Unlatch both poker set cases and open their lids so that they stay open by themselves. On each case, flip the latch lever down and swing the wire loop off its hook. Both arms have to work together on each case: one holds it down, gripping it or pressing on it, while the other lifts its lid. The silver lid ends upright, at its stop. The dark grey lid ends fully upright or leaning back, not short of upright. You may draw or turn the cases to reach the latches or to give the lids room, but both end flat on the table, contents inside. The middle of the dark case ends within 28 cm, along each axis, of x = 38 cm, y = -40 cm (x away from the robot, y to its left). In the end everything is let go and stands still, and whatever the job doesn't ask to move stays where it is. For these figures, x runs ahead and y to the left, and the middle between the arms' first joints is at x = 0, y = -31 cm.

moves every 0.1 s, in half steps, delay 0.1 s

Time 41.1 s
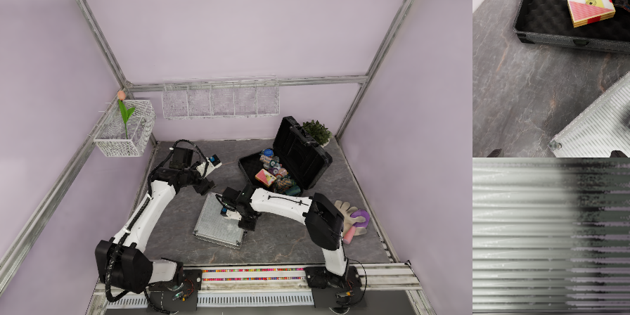C551 R510713324505600498524501597000 L470672357544577547558516420074

R500502503502500507500 L448476436498490523500
R503500503502498507500 L440470426501488525500
R499494504502498507500 L452474443500492520500
R499490504503498508500 L453478439505488518500
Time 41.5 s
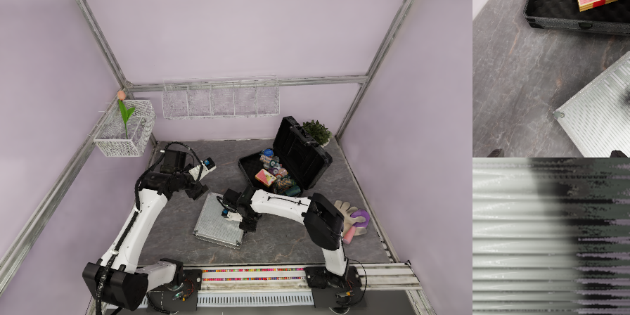C551 R511716323506600497524501597000 L464666350535579551559524423074

R499488504502498510500 L453486433508484521500
R503490503502498510500 L449490421510482524500
R504484501503498508500 L461504408512482522500
R503478503503498508500 L472520404513482521500
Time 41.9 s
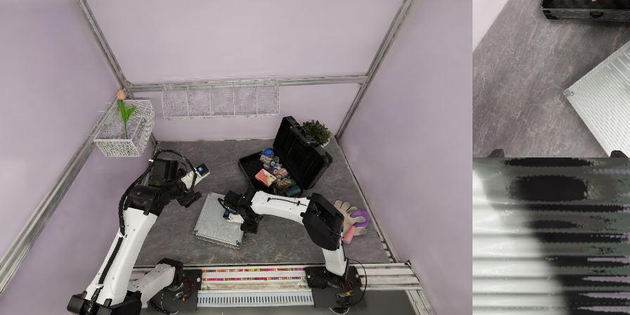C551 R513718322508600497524501597000 L458660340525576560560537429074

R503476503502498507500 L480534409512482520500
R496462507503498511500 L493546421513484515500
R490450510503498514500 L503552436516486512500
R486438512505496518500 L511558442520488511500
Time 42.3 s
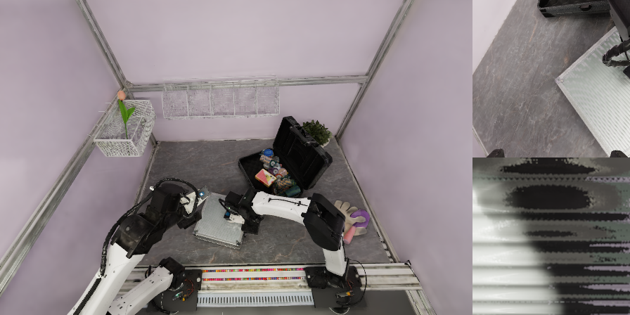C551 R513718321508600497524501597000 L460661324523569568555549432074

R483438512505496518500 L501546465516484510500
R483438515508496527500 L501542476524478504500
R483440517508496532500 L503544486534472499500
R486444517508496538500 L515550478537478499500
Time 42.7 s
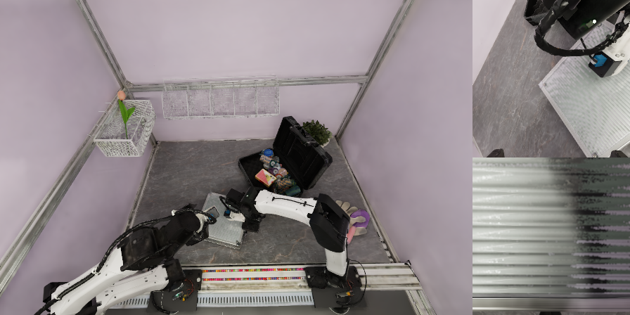C551 R513713322504600498523501597000 L467669315525564572549556433074

R489452523509496542513 L515550484541478495500
R491460527510494545513 L517544494544478492500
R488466527510494545511 L514538497539482491500
R485464536512494551517 L517538494537490494500
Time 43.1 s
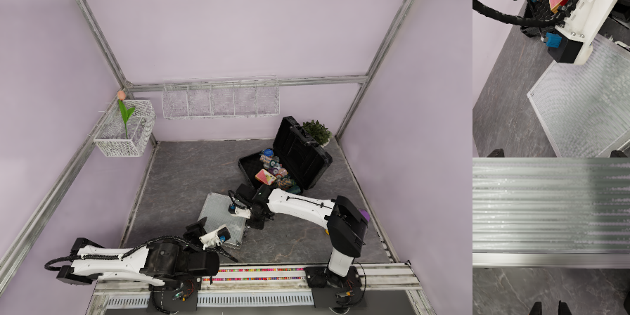C551 R515710324490599501524501597013 L474679309526554580546566441074

R481462540515492556516 L518534493534496494500
R478462534514492549509 L510526498528496497500
R475462540517492552514 L500510503521496495500
R474464544520494555514 L493494510515494493500
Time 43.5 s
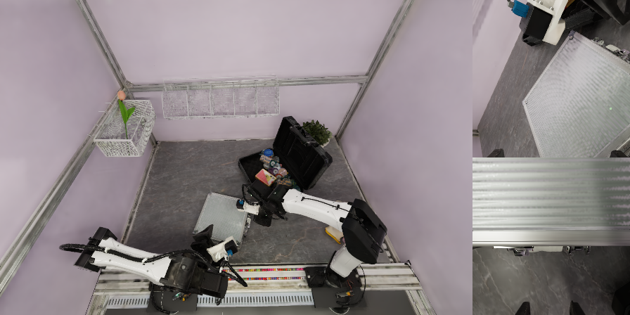C551 R518709328474596504525503597032 L479686306527545585544573448074

R480478539518496553507 L489492512514494494500
R478482537518496548500 L486496512513494498500
R468476530518494539500 L485498510513496501500
R462474525515492531500 L485500510511496503500
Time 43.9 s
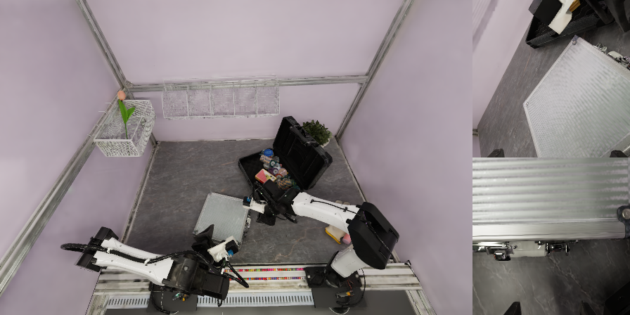C551 R520713332459591508527504596042 L479685306527542587548572450074

R461472521513492524500 L486500509510498504500
R465478516512494520500 L492498506506498503500
R471488511507494515500 L494498503
R475496509505494513500 L496500502
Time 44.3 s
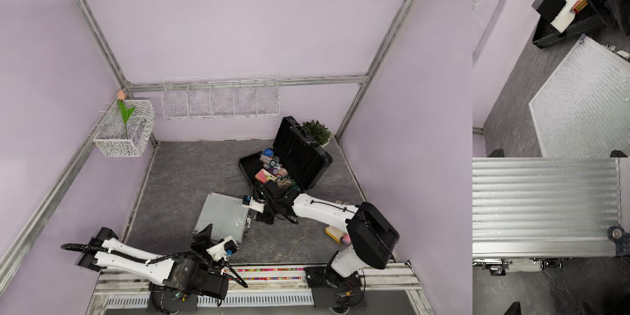C551 R517712333454588511526502597042 L478685307526539589549574454074

R476502505503494511500
R477500503503494511500
R479492505504494510500
R479486505506496511500
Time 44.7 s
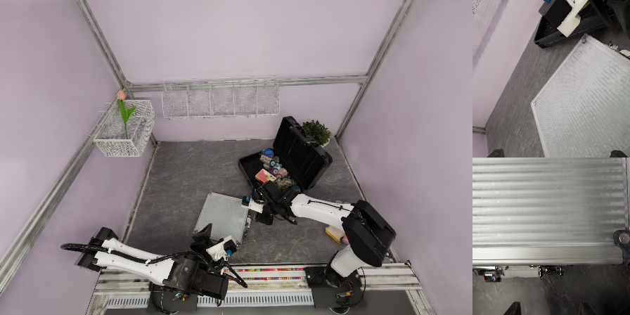C551 R517715334454588510526502597042 L478685307525538589549575454074

R480482506506496511500
R480482506506496511500
R482482507506496511500
R483484506504496510500
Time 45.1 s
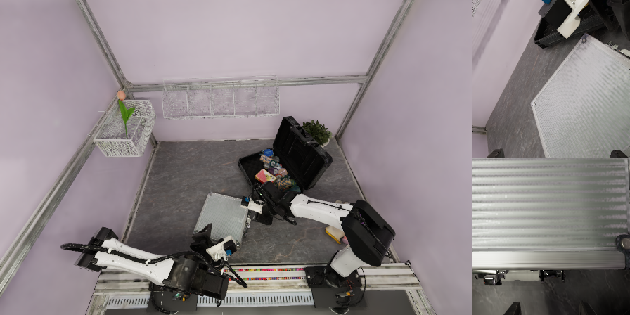C551 R516715334453588510525502597042 L478685307525538589548575454074

R489486503503496508500
R493490502502498504500
R496492502
R499494501
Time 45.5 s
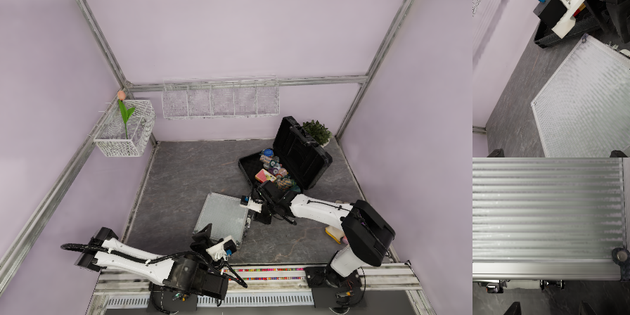C551 R514714334450586511524502597042 L478685307525538589548575454074

R499494501
R499494501
R499494501
R499494501
R499494501
R499494501
R499494501
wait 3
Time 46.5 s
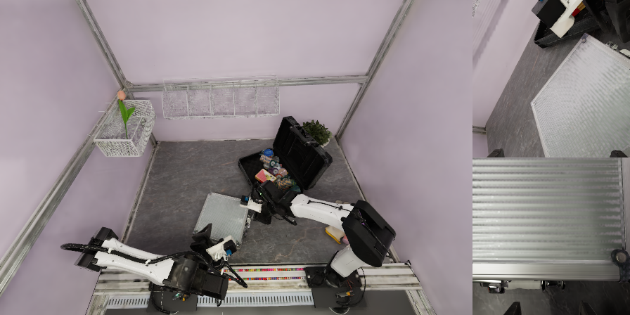C551 R514713334449586511524502597042 L478685307525538589548575454074

hold
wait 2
R494494492505502513500
R485486483510502524500
R489496459512502534495
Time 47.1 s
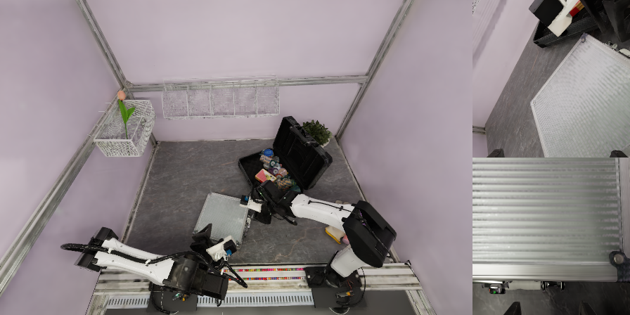C551 R513712334448584512523501597042 L478685307525539589548574454074

R490510446508500535495
R493518449504500531500
R489520468502502527500
R485518483502502524500
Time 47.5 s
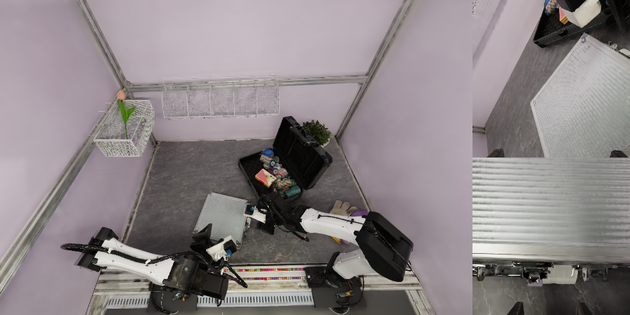C551 R514714325437577515522499598038 L478685307525539589548574454074

R487518490500502520500
R490516493500502514500
R489520495499502510500
R490526496497502506500
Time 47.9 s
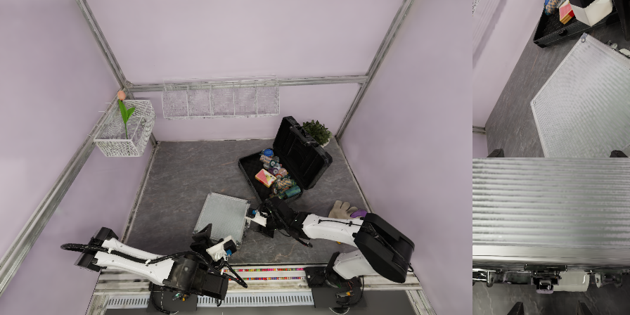C551 R512715324431571517522499598038 L478685307525539589548575454074

R491532495494502503500
R497530494494502500500
R498530493493502499500
R500532494494502497500
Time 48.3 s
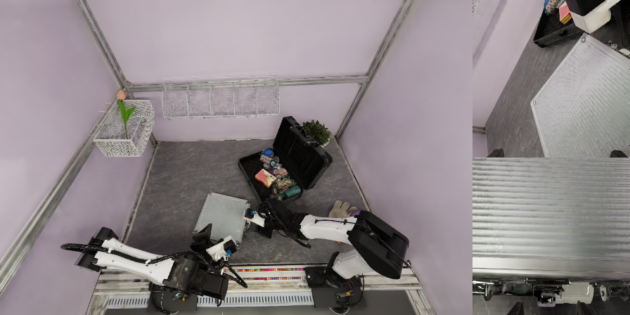C551 R510716324430569517522499598038 L478685307525539589548575454074

R500530494494502497495
R501526496494502497495
R503520497496502499492
R504518498496504499492
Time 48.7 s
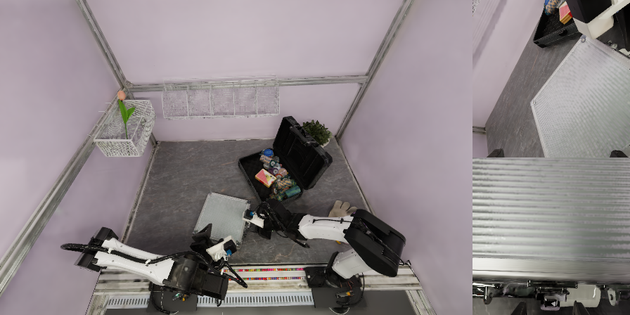C551 R510718323430570516521500598033 L478685307525539589548575454074

R504518498496504499492
R504518498496504499492
R504518498496502499494
R506514497
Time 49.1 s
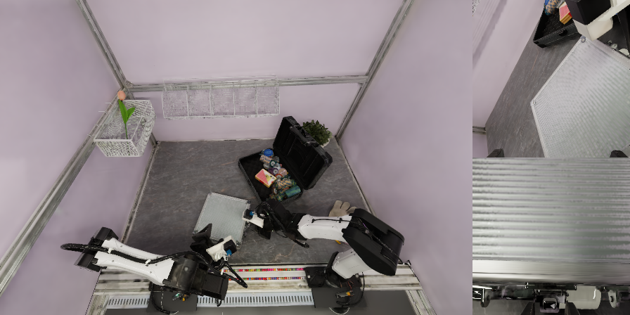C551 R509719324430570516522500598021 L478685307525539589548575454074

R507512496
R506508497
hold
R500498500500500500495
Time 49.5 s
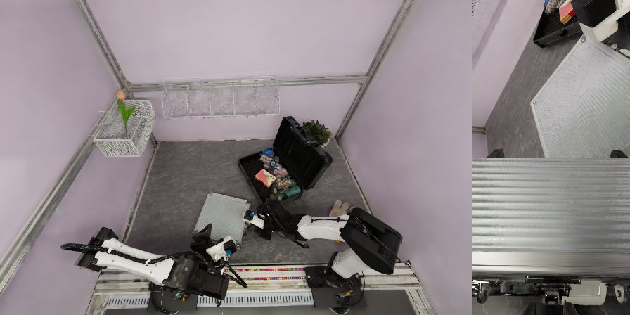C551 R510720323431571515523501597020 L478685307525539589548575454074

R500498500501500501495
R500498500501500501492
R499498501501500501494
hold
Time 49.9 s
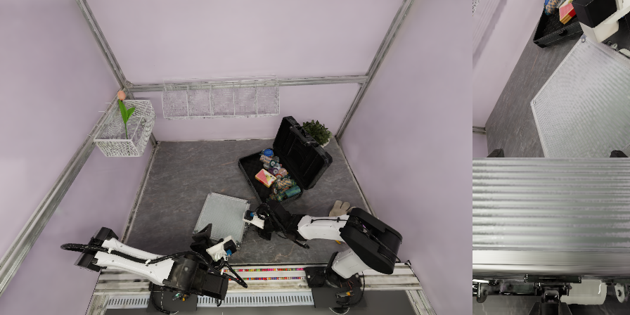C551 R510720323431571515523501597011 L478685307525539589548575454074

hold
hold
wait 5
R493490504503500506532
R485480507506500511532
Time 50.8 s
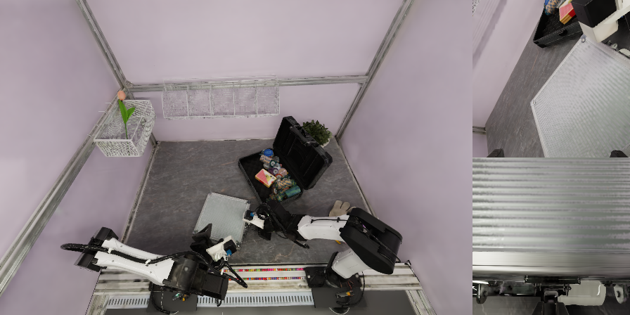C551 R510720323430570516523501597016 L478685307525539589548575454075

R479474510509498522518
R478472509511498532500
R487490502506498534500
R494502500505500530500
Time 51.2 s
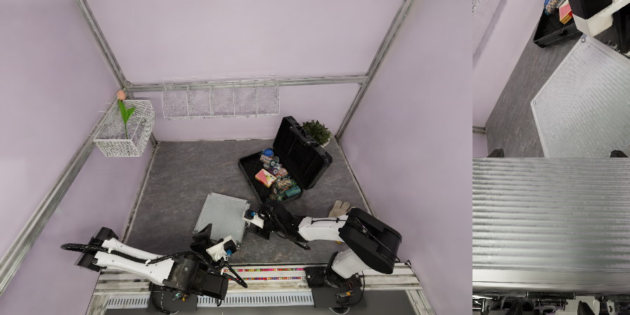C551 R508718324424562518522499598040 L478685307525539589548575454075

R496504502503500525500
R489496503505500521500
R483494506505500518500
R485496505503500514500
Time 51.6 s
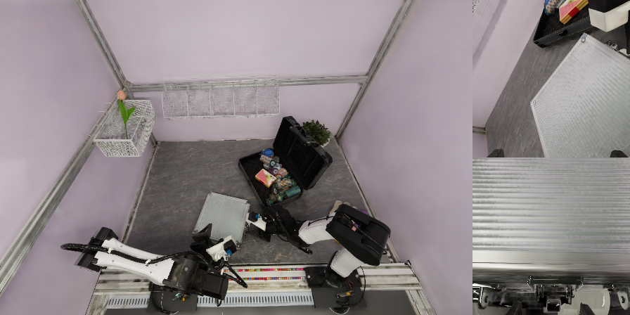C551 R508721323418555518522501597040 L478685307525539589548575454075

R485500505500500508500
R487504502
R490504502499500501495
R493504502500500500495
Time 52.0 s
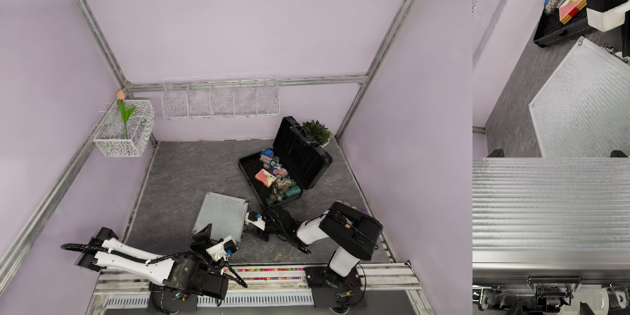C551 R506721324416551519523501597040 L478685307525539589548575454075

R494504500499500499492
R494504500499500499494
R494504500
R494504500
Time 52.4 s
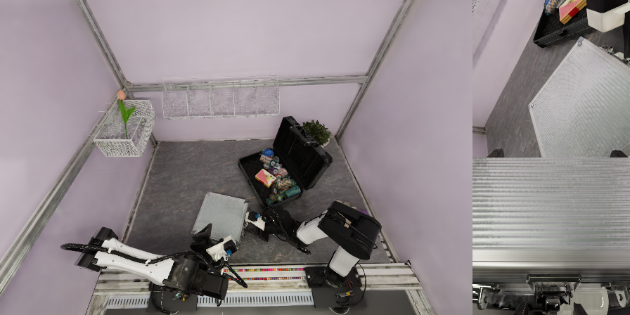C551 R506721324416550519523501597031 L478685307525539589548575454075

R494502500
R497502500
R499504499499500499495
R500504500499500499495
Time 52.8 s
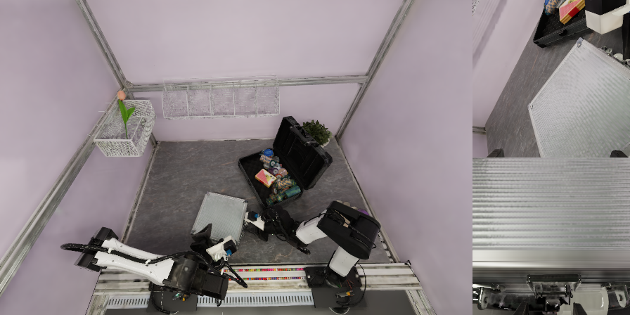C551 R505721324416550519523501597030 L478685307525539589548575454075

R501504499499500499492
R501504499499500499492
R501502499499500499492
R501502496500498500492
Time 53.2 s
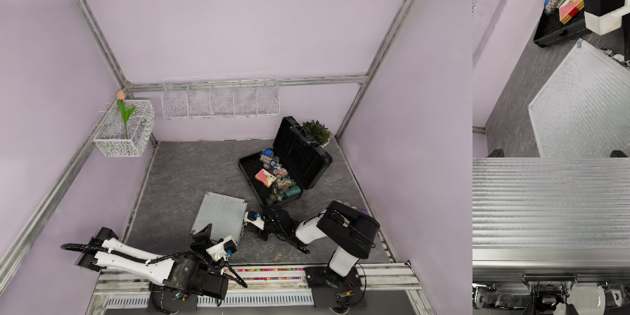C551 R505721325416551520523501597021 L478685307525539589548575454075

R501502496500498500495
R500502497500498500495
R500502497500498500506
hold
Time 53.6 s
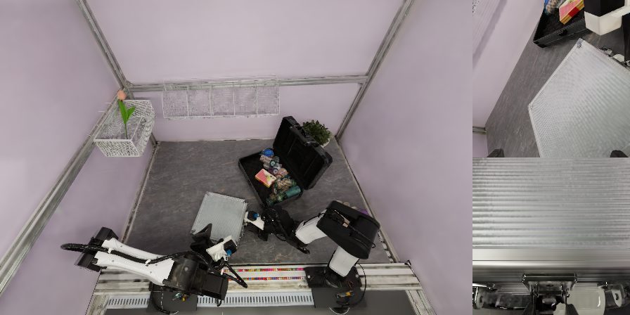C551 R505721325416551520523501597021 L478685307525539589548575454075

hold
hold
hold
hold
R501502496
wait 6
R511512494494500483500
R520524488488500466500
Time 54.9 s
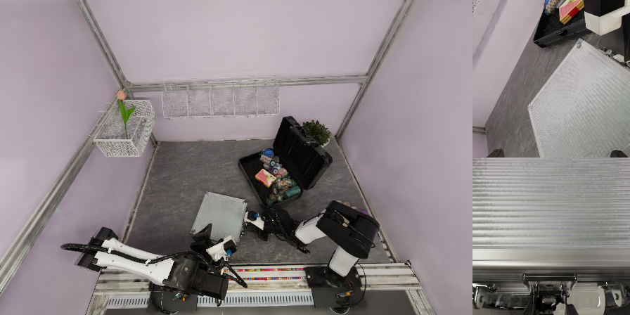C551 R505721325416550519523501597021 L478685307525539589548575454075

R522520488485500452500
R525516488485502444500
R529512489484502438500
R532510492486504437500
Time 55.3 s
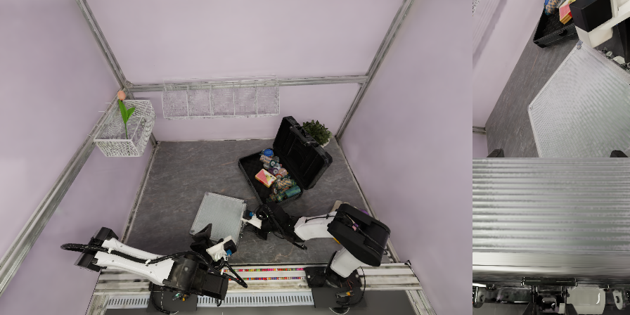C551 R505721324425565515521503598020 L478685307525539589548575454075

R535506495487504435500
R538502495489504434500
R538500498490504432500
R537498499490504432500
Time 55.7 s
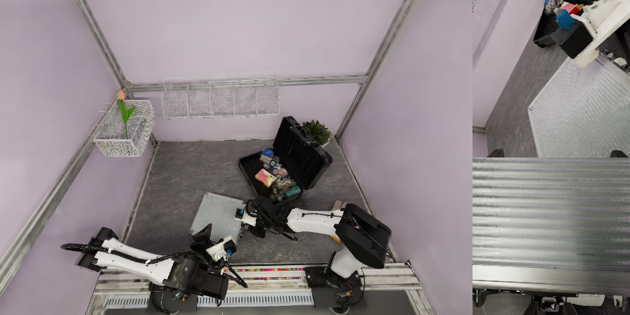C551 R506719323445583509521504598019 L478685307525539589548575454075

R537496499491504434500
R537494499491502434500
R534492502493502435500
R533490504494502436506
